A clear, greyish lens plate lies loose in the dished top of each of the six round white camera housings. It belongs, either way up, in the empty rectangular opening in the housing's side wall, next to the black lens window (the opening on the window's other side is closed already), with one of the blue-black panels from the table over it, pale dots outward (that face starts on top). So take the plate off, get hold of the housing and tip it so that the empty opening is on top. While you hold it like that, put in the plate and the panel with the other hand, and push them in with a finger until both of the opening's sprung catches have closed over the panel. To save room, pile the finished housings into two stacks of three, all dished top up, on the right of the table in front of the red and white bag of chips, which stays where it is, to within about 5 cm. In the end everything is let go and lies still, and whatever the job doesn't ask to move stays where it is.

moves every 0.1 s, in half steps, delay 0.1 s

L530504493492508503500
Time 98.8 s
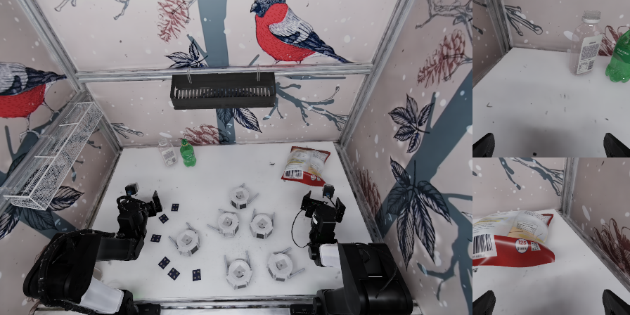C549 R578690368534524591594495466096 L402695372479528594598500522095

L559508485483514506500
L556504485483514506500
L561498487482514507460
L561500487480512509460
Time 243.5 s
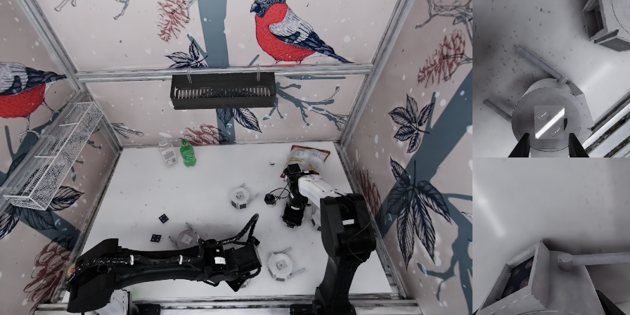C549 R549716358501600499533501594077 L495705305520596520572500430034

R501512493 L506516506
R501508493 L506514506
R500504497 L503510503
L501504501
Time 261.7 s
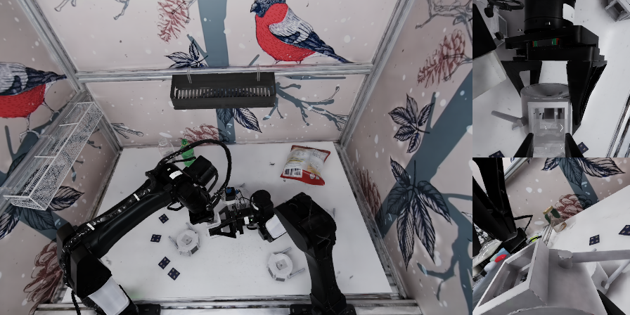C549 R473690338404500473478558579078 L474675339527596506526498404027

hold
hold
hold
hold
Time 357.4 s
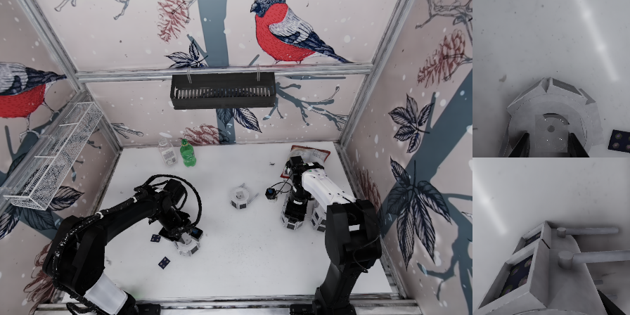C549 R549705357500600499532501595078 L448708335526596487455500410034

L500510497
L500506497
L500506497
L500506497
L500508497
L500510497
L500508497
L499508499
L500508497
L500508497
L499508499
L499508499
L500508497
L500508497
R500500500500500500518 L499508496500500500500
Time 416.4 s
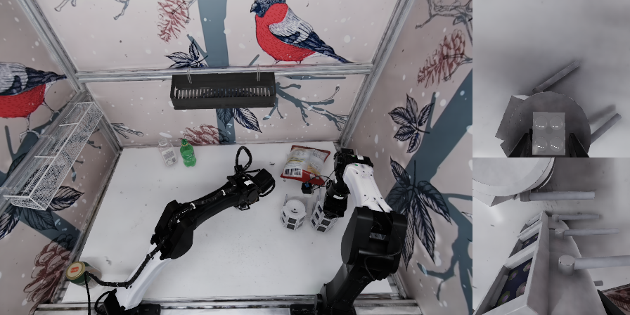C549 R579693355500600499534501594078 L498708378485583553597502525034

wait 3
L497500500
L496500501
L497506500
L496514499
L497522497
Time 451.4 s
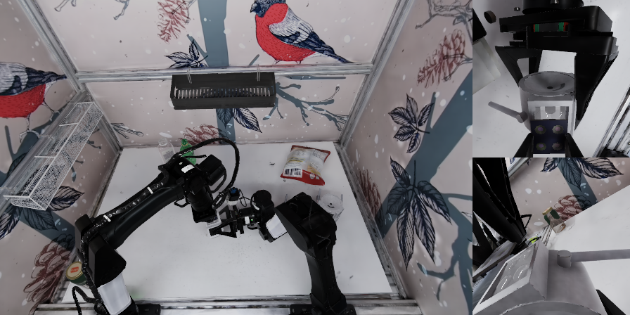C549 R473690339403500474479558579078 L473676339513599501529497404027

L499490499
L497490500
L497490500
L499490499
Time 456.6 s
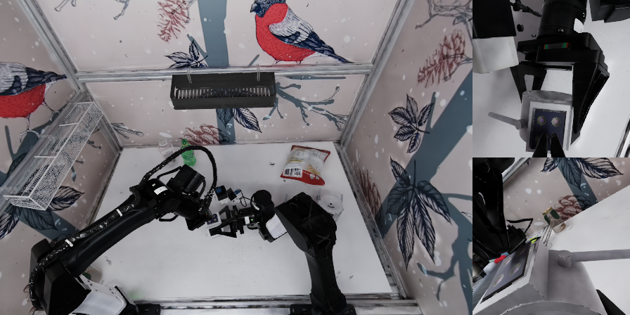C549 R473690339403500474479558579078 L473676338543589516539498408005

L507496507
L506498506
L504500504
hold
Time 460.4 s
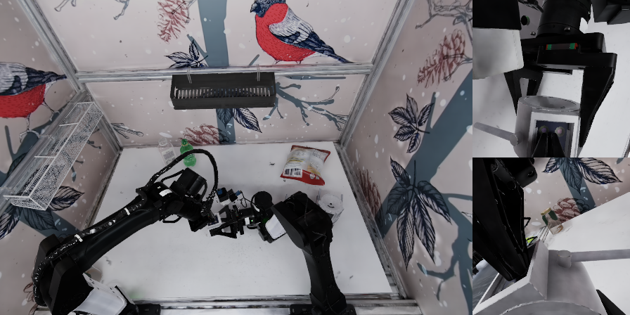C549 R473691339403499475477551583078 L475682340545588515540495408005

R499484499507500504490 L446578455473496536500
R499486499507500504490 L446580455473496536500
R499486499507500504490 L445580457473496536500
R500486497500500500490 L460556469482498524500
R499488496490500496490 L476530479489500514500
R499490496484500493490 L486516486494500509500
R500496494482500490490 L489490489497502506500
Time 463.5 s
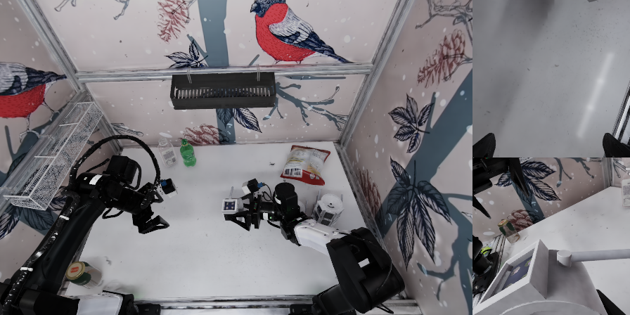C549 R492675347403518518523536590078 L438666338546587516539496408094

R582540494478524442490
R583544492475522439490
R586554487473518437490
R589556478468514435490
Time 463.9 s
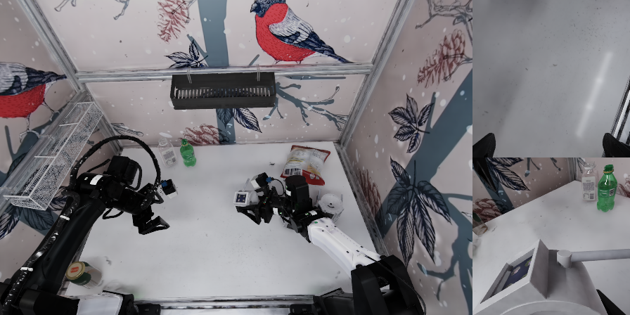C549 R503672352413536535544523587078 L438667337546588515539496408094

R589554472468510435490
R587550465466506435490
R587550460464502437490
R587552457461498437490
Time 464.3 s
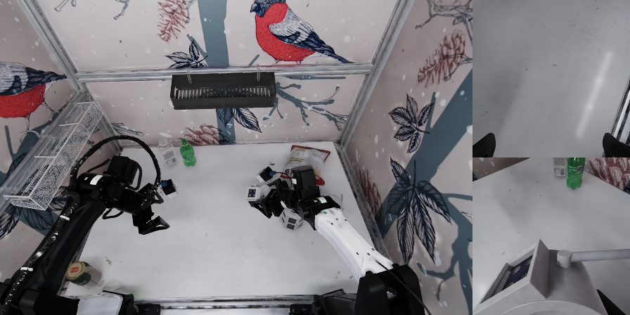C549 R515672358430556543556507582078 L438667337546588515539496408094

R587558454456494437490
R589558450453492437490
R586556444450488440490
R586552441449486441490
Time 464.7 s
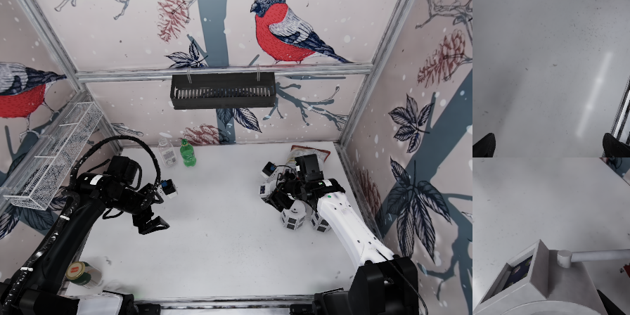C549 R526674362449575542557492582078 L438667337546588515539496408094

R584550437446482444490
R580550433444482445490
R560544425449486461490
R553542420447484465490
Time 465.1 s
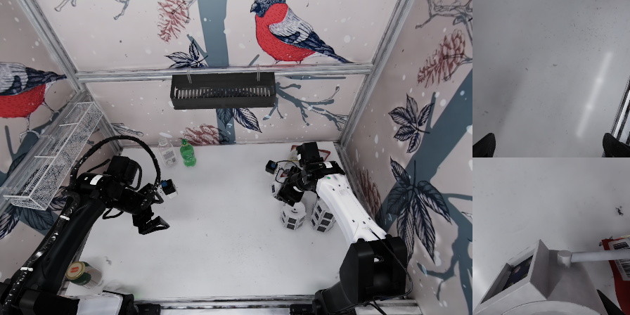C549 R536677366467587536551485585078 L438667337546588515539496408094

R549538422449484469490
R548534429449486472490
R538532425452490478490
R529532419452490481490
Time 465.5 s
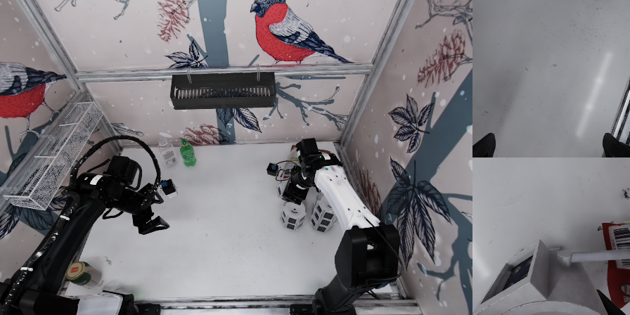C549 R543681367481594527542483589078 L438667337546588515539496408094

R522530418452490483490
R519530421453490485490
R518530422453492485490
R516530421453492485490
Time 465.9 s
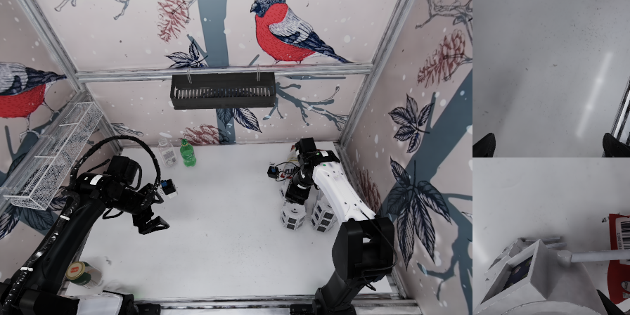C549 R546683367487597522537485592078 L438667337546588515539496408094

R516528421453492485490
R514522421455494489490
R512516419458496492490
R508510418459498496490
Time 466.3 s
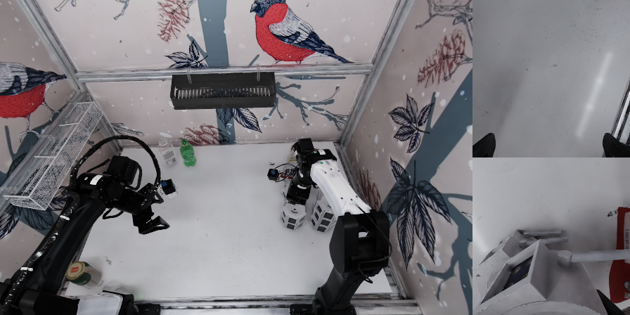C549 R548686367492598518534486593078 L438667337546588516539496408094

R506508419460498497490
R504508419460498497490
R504508419460500497490
R505508421463500497490
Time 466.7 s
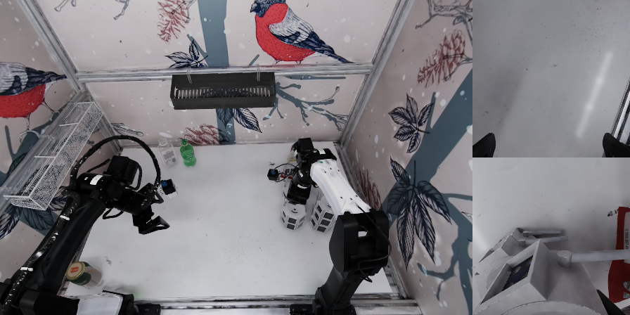C549 R548686367493598517533486593078 L438667337546588516539496408094

R505510424463500497490
R504508431467500499490
R504508439470500499490
R502504449476500499490
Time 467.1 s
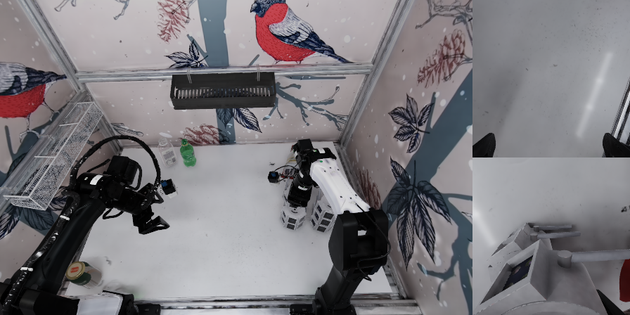C549 R548687363494599510533492594078 L438667337546588516539496408094

R501502456480500500490
R500502466486500500490
R500502475489500500490
R500500483494500500490
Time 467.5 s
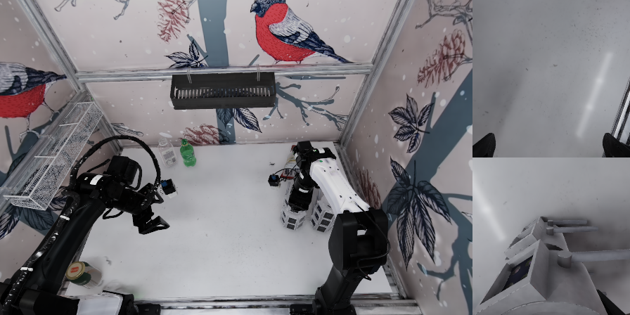C549 R549687359494600503533499595078 L438667337546588516539496408094

R500500492
hold
hold
hold
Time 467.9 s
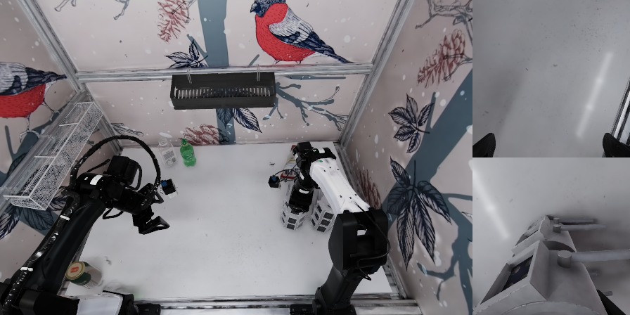C549 R549687357494600501533501595078 L438667337546588516539496408094

R499506499
R497514497
R497514497
R497514500
R497514506
R500512506
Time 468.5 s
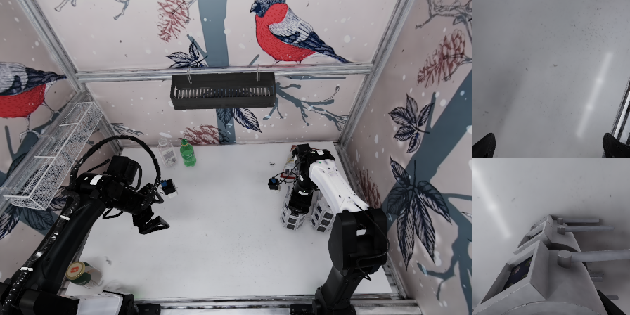C549 R549689356494600499532503595078 L438667337546588516539496408094

R499514504
R499514504
R499512504
R499506504
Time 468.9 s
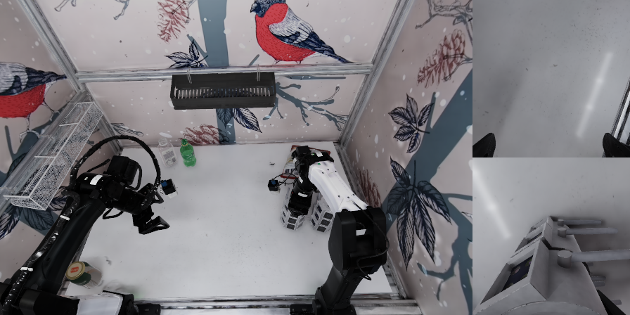C549 R549692356494600499532503595078 L438667337546588516539496408094

R499502504
R499504504
R499502504
R500502506
R501502504
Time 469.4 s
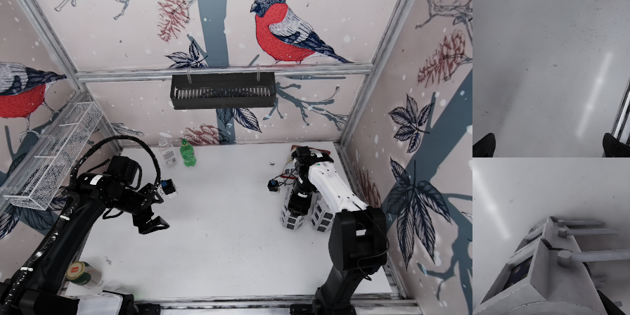C549 R548692356494600500532502595078 L438667337546588516539496408094

R501502504
hold
hold
hold
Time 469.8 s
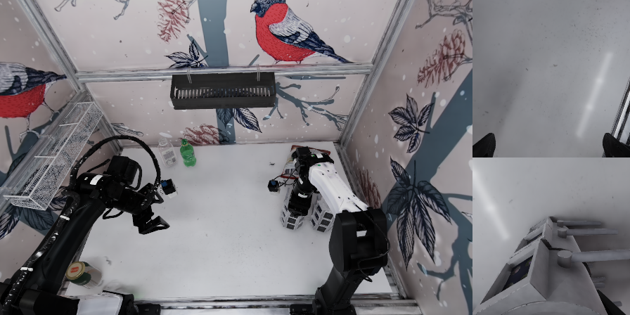C549 R548692356494600501532502595078 L438667337546588516539496408094

R500502500499502499518
R500502500499502499518
R500502500499502499514
R503502497
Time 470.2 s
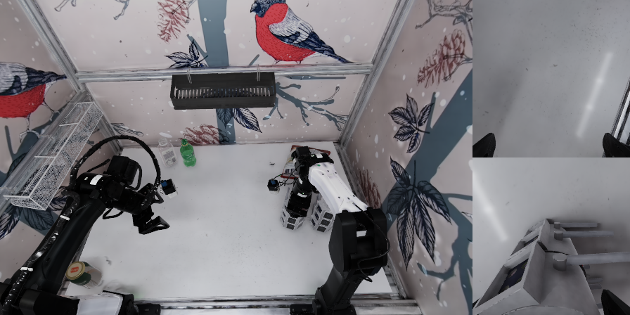C549 R548692357493600502533500594094 L438667337546588516539496408094

R503502497
R501502496
R503476494
R503452491496500499500
R503424494
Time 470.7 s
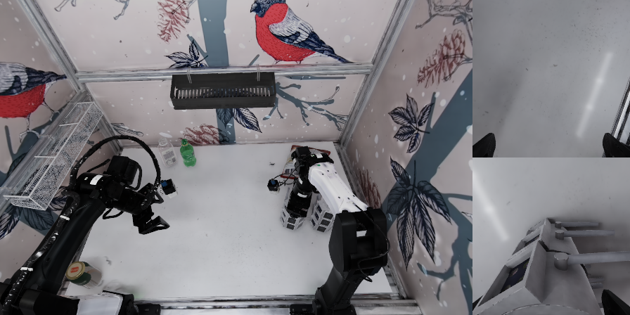C549 R548691357494600501533501594094 L438667337546588516539496408094

R503408497
R486424469
R470446442492498500500
R471470438490498499500
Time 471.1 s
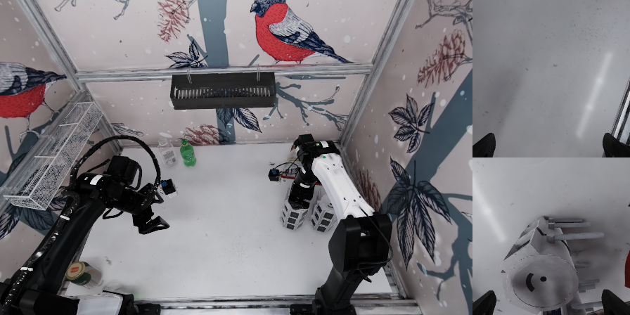C549 R547679358493600504533499594094 L438667337546588516539496408094

R473468437
R477470441
R477476444
R478480453
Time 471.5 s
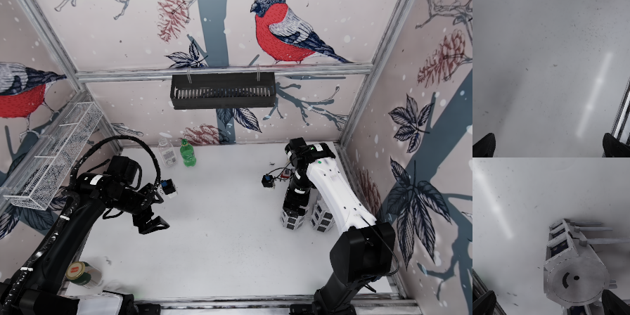C549 R542675350494600501531501595094 L438667337546588516539496408094

R488486466
R493488473
R494488475
R493486476
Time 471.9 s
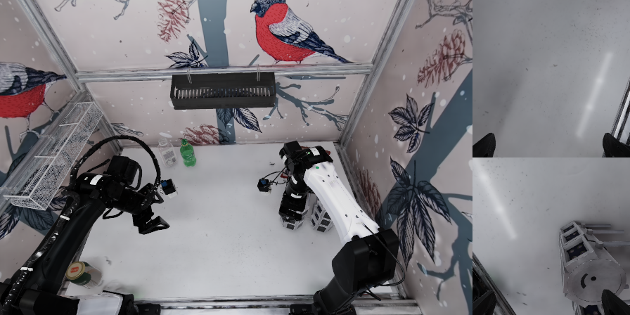C549 R538673345494600500532502595094 L438667337546588516539496408094

R494484475
R496486476
R496486476
R496488479
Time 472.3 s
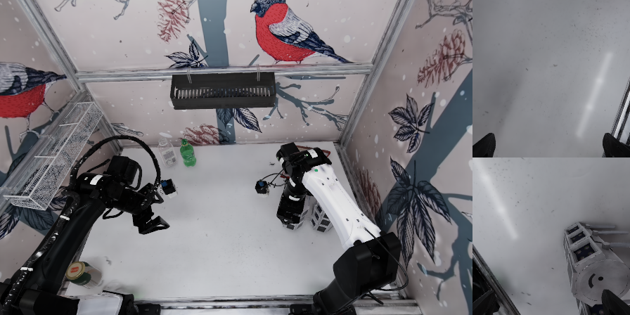C549 R536672342494600501532502595094 L438667337546588516539496408094

R498490484
R503492489
R504492490
R506492491
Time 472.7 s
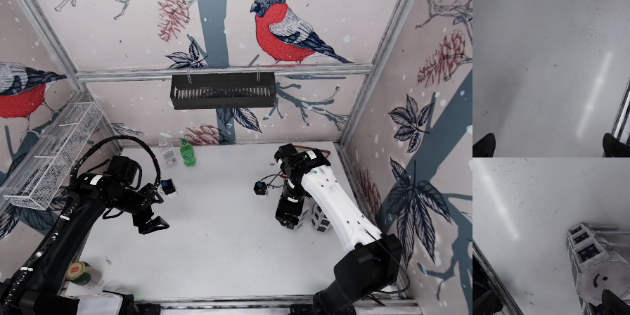C549 R535672341494600500532502595094 L438667337546588516539496408094

R504492493
R503496494
hold
hold
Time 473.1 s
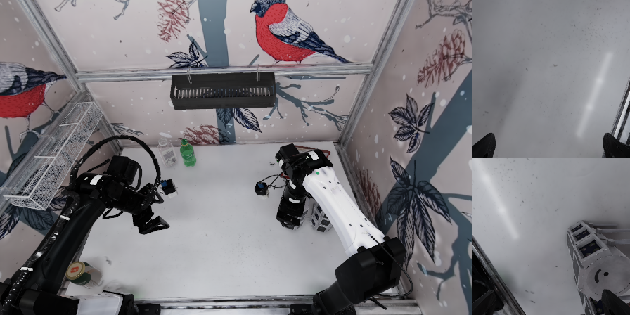C549 R536671340494600501533501595094 L438667337546588516539496408094

hold
hold
hold
hold
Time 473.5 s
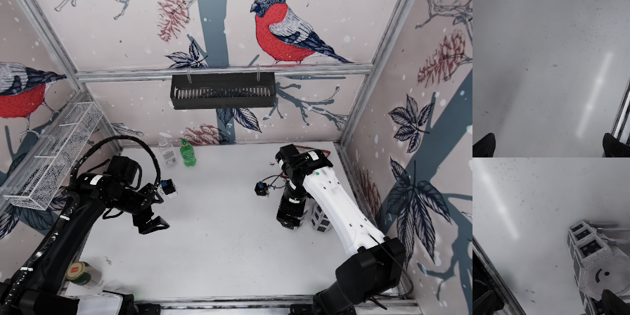C549 R536671340494600501533501595094 L438667337546588516539496408094

hold
hold
hold
hold
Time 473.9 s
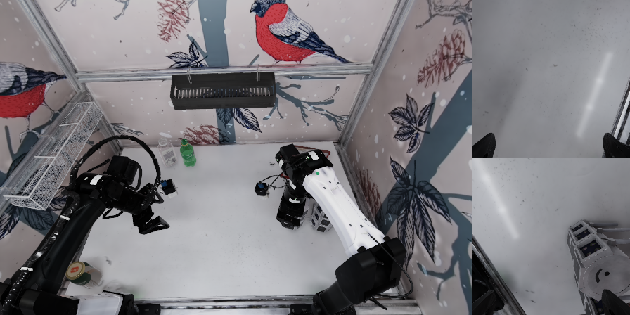C549 R536671340494600501533501595094 L438667337546588516539496408094

hold
hold
hold
hold
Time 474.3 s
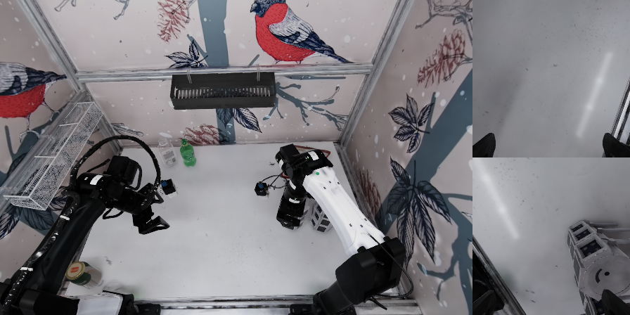C549 R536671340494600501533501595094 L438667337546588516539496408094

done
